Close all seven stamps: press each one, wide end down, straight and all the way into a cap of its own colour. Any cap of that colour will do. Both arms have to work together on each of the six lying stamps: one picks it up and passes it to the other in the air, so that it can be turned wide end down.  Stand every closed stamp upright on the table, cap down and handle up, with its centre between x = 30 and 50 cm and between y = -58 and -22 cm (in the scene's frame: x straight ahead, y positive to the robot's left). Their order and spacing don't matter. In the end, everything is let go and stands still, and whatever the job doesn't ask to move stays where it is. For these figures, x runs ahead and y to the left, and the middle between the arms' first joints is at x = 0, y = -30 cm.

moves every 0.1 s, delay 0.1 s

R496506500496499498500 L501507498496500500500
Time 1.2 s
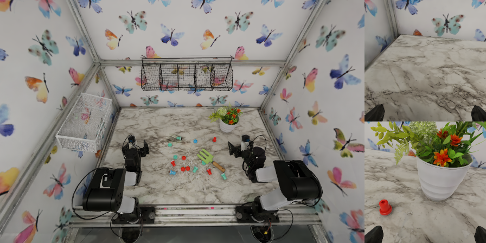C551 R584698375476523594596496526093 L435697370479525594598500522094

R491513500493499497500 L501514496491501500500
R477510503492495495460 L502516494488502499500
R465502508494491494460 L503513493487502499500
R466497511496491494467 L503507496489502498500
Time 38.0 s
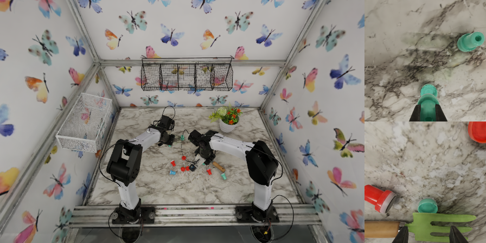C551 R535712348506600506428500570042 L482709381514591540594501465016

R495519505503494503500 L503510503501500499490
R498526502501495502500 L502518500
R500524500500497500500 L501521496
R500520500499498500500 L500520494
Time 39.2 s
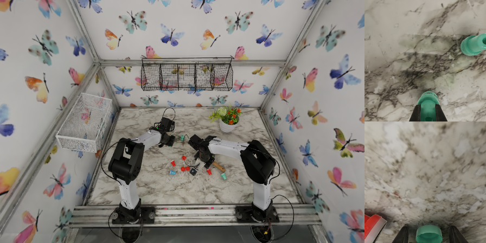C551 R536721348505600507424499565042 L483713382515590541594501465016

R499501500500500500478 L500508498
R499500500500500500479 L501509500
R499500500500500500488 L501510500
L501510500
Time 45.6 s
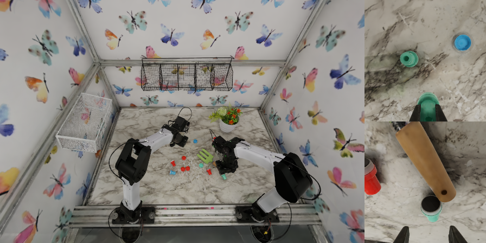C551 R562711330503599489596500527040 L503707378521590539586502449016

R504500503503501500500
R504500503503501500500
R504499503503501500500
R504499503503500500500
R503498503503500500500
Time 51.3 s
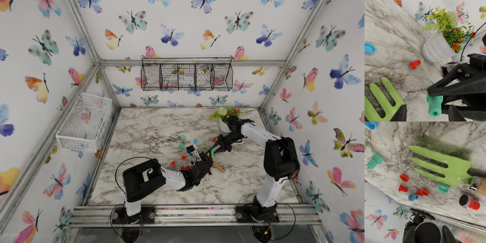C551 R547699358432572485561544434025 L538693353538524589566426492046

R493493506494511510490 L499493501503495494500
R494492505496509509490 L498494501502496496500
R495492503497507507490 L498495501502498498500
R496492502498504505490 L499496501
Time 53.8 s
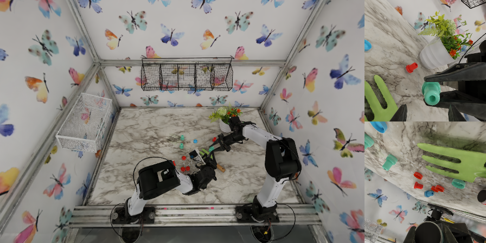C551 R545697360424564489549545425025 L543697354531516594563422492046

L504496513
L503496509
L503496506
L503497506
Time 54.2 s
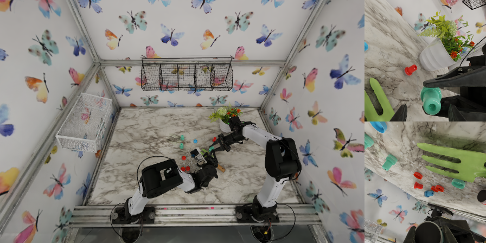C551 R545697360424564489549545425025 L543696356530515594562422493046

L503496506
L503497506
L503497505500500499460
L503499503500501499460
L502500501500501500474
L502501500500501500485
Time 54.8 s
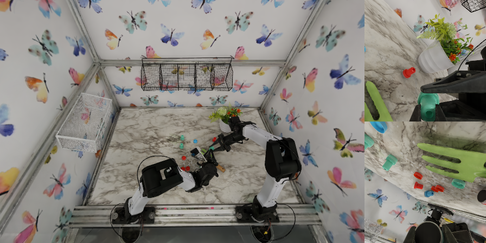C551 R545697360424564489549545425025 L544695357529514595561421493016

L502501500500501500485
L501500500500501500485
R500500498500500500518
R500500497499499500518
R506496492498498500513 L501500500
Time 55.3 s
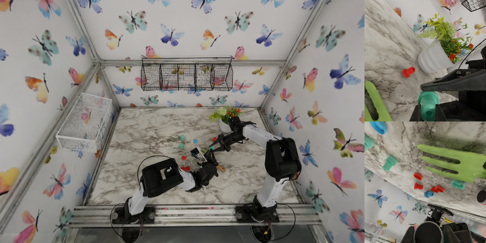C551 R545697360424564489549544425035 L544696357530515594561421493016

R512492488496496500500
R520485493499496499500 L499504499498501504490
R527480501502497499500 L499508498497502507490
R523485499504494497500 L498503498495504510490
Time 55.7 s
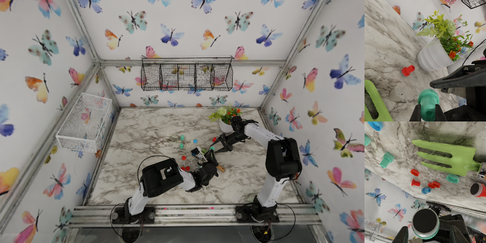C551 R550693360425565487550543425042 L545697357531517593563423493016

R518493493504491495500 L496494499494505510490
R512500485504487493500 L494489498492508514490
R511504482504484492500 L494484496491511516490
R512505481505482490500 L493488493490513519490
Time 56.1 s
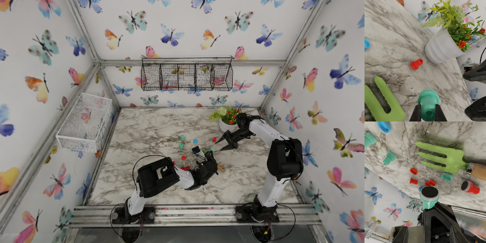C551 R554690360428568486556544430042 L544698357534526590571430494016

R512505480506481490500 L493495490488514522490
R513507478507480489500 L490501487487514524490
R514508476507479489500 L488502486487514524490
R515509475508479489500 L485503485487514524490
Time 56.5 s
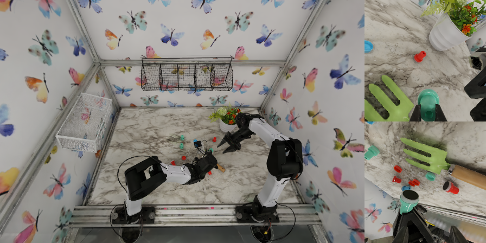C551 R557692355437575480570542442042 L542696355539543582582444491016

R517509472508480489500 L483504484487514524490
R517510470508480489500 L483505483487515524490
R517512470507480489500 L482506483487515524490
R515513474507480489500 L483506484488515524490
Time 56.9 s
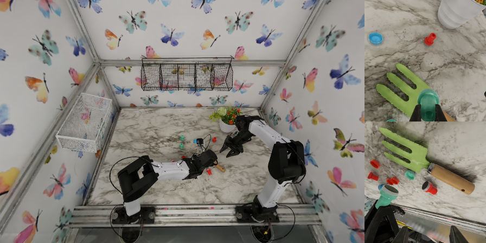C551 R562695349451584476584538461042 L539699352537564568592464484016

R514514476506480489500 L483506484488514524490
R512512480506482490500 L484506485488514524490
R510511482505483491500 L484510486487514524490
R508508486505487494500 L484517488488513524490
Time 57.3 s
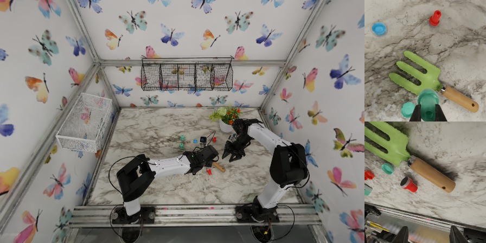C551 R564698343463589473592531477042 L537699349531577555594481473016

R506507488504490495500 L483524488488511523490
R505505491503492497500 L484523488490510520490
R504504492502494498500 L487516490492507515490
R503503493501495498500 L490510494495505511490
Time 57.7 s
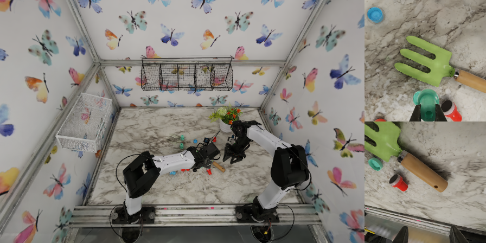C551 R565699341468591473594529484042 L534705347522587545594494465016

R502503493501496499500 L493508496496504508490
R502502493501496499500 L494508498497503507490
R502502493500497499500 L494508498497502506490
R502501493500497499500 L494507498498501505490
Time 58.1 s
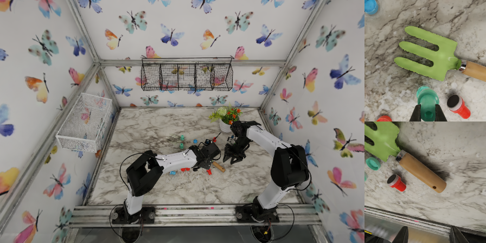C551 R566700341469591473595528485042 L533708346518590540592499461016

R502501494 L494503498499500503490
R501501494 L495501499
R501500496 L495500499
R501500498 L495500499
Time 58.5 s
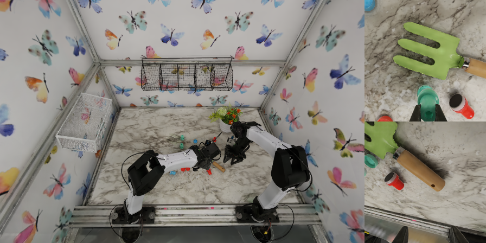C551 R566700340470591472595528487042 L533709345517591539591500459016

L495500499
L495500499
L495500499
L496500500
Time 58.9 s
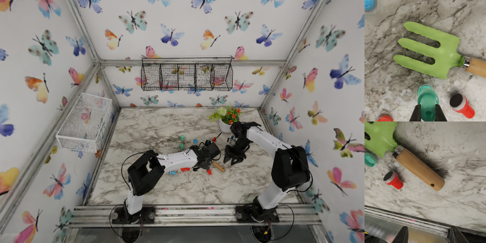C551 R566700339470591472595528488042 L533709345516591539591501459016

L497500500
L497499500
L498499501
L498499501
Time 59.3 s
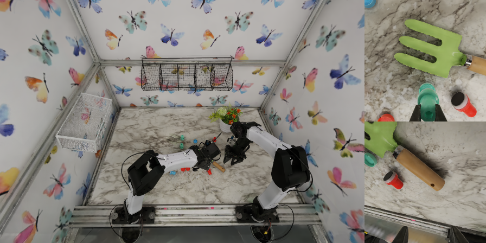C551 R566700339470591472595528488042 L532709345516591538591501460016

hold
hold
hold
hold
hold
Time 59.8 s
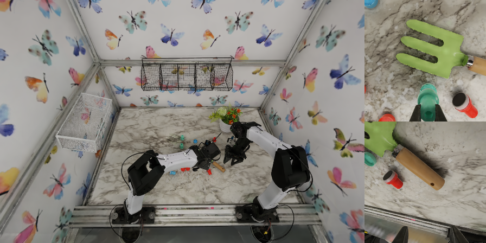C551 R566700339470591472595528488042 L532709345515591539592502460016

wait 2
L501498500
L501498500
L503500500
L505501500501500498490
L504507498
L502512496500500500490
L502512496
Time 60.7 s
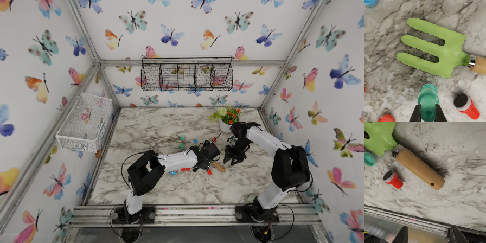C551 R566700339470591472595528488042 L531711345514591539592502461016

L505508498
L505507499
L505507499
L504507498
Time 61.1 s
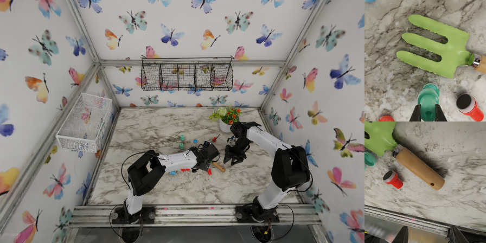C551 R566700339470591472595528488042 L531712345515591539592501461016

L504506498
L504507498
L504507498
L503508498
L502509499
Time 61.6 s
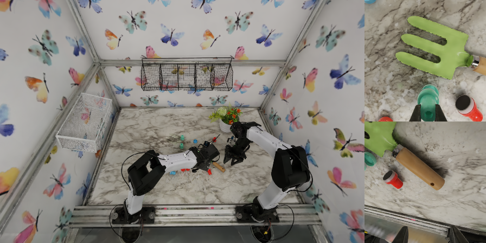C551 R566700339470591472595528488042 L532712345515591540592501462016

L501512498
L501514498
L500515498
L501514498
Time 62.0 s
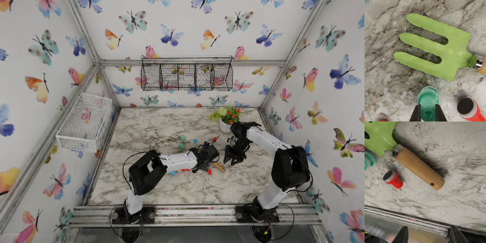C551 R566700339470591472595528488042 L531715345515591539592501462016

L502510498
L501508498
L501507497
L500506497
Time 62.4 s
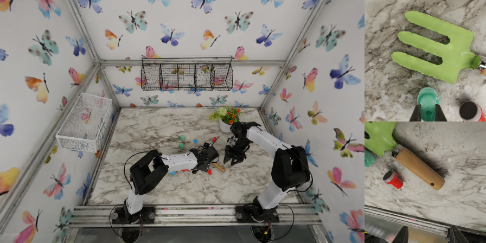C551 R566700339470591472595528488042 L532716346515590540592501462016

L499502497
L499497496
L498484496
L498472496499501502490
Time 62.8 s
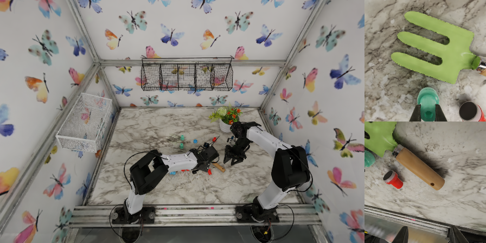C551 R566700339470591472595528488042 L532716346515590540592501462016

L497460500498503502490
L498451505499504501490
L493449515498507501490
L487453522497509502490
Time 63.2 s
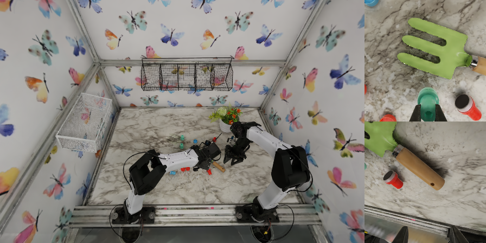C551 R566700339470591472595528488042 L532707347514591539591504459016

L485466519496508502490
L486471521496509502490
L489473521496510501490
L492471527497510499490
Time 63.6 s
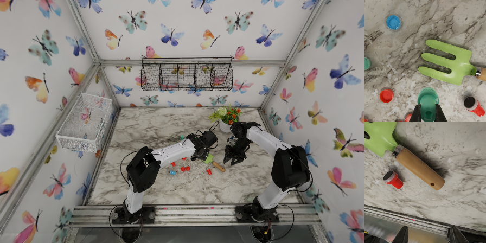C551 R566700339470591472595528488042 L528697355514592537589504455016

L490476535498508499490
L489485535497508500490
L491490532496508501490
R497501501501500498500 L491492533496508500490
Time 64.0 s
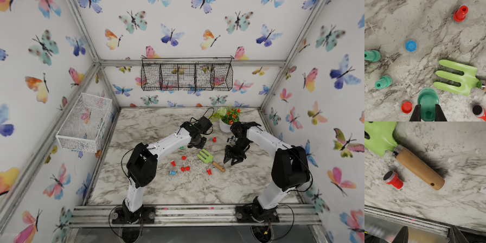C551 R566700339470591472595528488042 L524691367516591537588504453016

R495502501502499497500 L491493535497507499490
R495502502502499497500 L492495529497506499490
R485503502504494495500 L491500531498505499490
R476504502506490494500 L492503532498505499490
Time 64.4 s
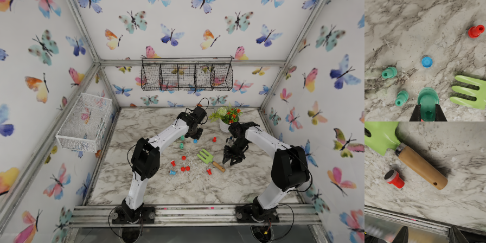C551 R564700339472592472596526490042 L520690381516592536587504451016

R479505502505491495500 L495502523498505498490
R476510501505489493500 L495503524498504498490
R474514501506487491500 L495504523499504498490
R478513503506489492500 L499501519499503497490
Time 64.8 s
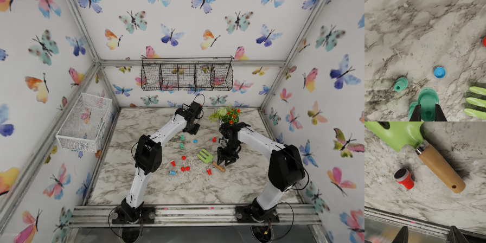C551 R556701337480594472598522503042 L518692389516592536587504451016

R477516503508486491500 L498506521500503497490
R481518506510485489500 L500508524502503496490
R482519508511485488500 L501513523502503496490
R485518507510486490500 L501517520501502496490
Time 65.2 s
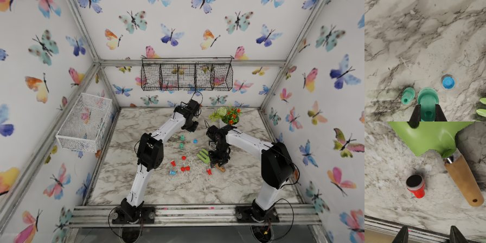C551 R548705336492597475597513521042 L516695395517592536587504451016

R492514509509490491500 L502516516501502496490
R497509510507494494500 L503511511501503496490
R497507509506495495500 L502512506500503497490
R496506505504496497500 L502513504499503497490
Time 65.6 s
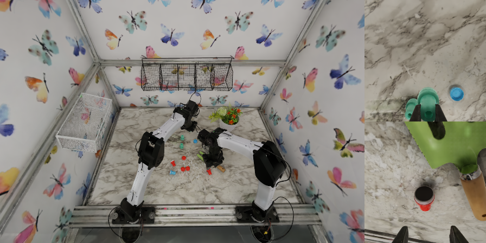C551 R544709337502598481595504532042 L515700399517591538587504451016

R496506503503496497500 L501513503499502498490
R496506503503496498500 L501512503499502498490
R497506503503497498500 L500511503498502498490
R498505503503497498500 L500511502498502498490
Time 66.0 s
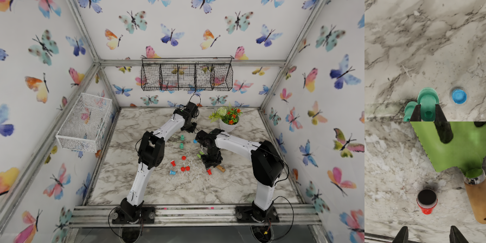C551 R543710336504598482594503535042 L515703399517591537587504451016

R498504503502498499500 L499512501497502498490
R499504504 L500510500498502498490
R499504504 L501508500498502498490
R499503504 L501506501498502498490
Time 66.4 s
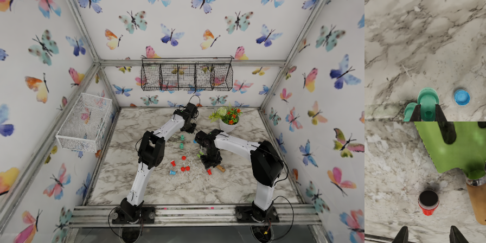C551 R542710336505598482594502535042 L515705399517592536587503451016

R500503504 L502503501499502498490
R500502503 L502503501499502498490
R500502502 L502503502499502498490
L501503501499502498490
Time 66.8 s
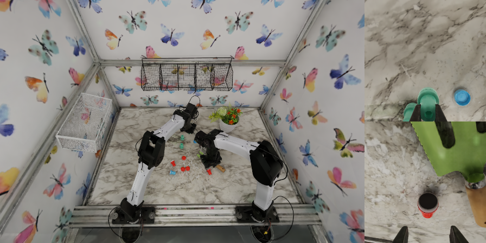C551 R542710337505598483594501535042 L515705399517592536587503451016

L501502501
hold
hold
hold
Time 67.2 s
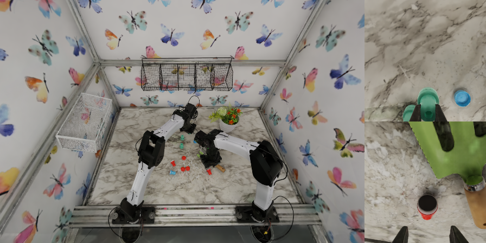C551 R542711338505599484593501536042 L515706399519592535586501450016

hold
hold
R497506502502500501500 L502503503502500499490
R494512506503500503500 L504506507503500498490
R497523503502500501500 L502516504
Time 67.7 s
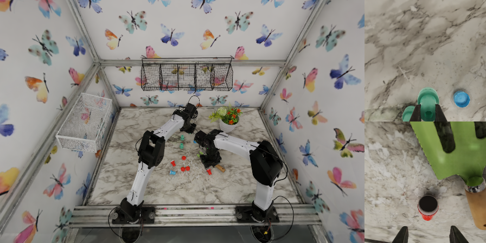C551 R541711338504599485593502537042 L515706400520591536586501449016

R501531498500500499500 L500524501500500500490
R504528495498500498500 L498526498
R504521495 L499521499
R502510498 L499514499500500500490
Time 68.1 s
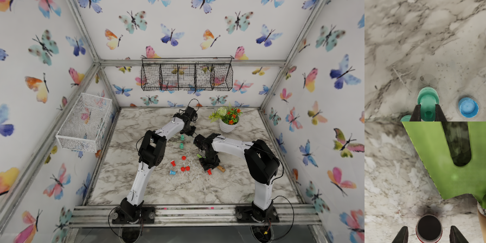C551 R542719337506599484593501537042 L515713399520592535586501449016

R501504499 L499510499
L500505500
R502501499 L499503500
R502501498 L498503498
